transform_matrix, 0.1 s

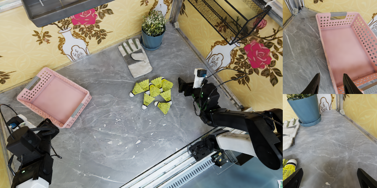R 325 -381 70, 89 -25 -38, -31 -94 -12, 92. L 423 307 142, 78 10 -62, 25 -95 16, 41. Camera 155 -3 754, 29 -17 -94, -48 -88 1
right matrix: 0.326 -0.312 0.892 0.325 -0.222 -0.943 -0.249 -0.381 0.919 -0.116 -0.377 0.070; gripper: 0.092
left matrix: 0.573 0.253 0.780 0.423 0.280 -0.954 0.104 0.307 0.770 0.159 -0.618 0.142; gripper: 0.041

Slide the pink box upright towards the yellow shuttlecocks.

left matrix: 0.707 0.497 0.504 0.431 0.468 -0.862 0.194 0.298 0.531 0.098 -0.842 0.120; gripper: 0.040
